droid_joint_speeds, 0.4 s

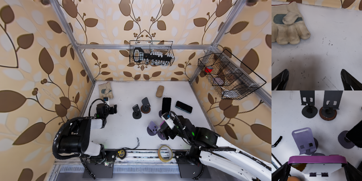R joints 52 44 37 -42 7 7, 163 -129 156, 50 45 -74, 67 -75 0, 92. L joints 1 88 22 32 6 -3, 368 291 61, 84 -10 -54, -5 -99 12, 93. Camera -61 63 802, 64 1 -77, 1 -100 0

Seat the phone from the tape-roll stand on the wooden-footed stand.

[0.00, 0.01, 0.00, 0.00, -0.01, 0.00, 0.05, 0.00, 0.00, 0.00, 0.00, 0.00, 0.00, 0.00]
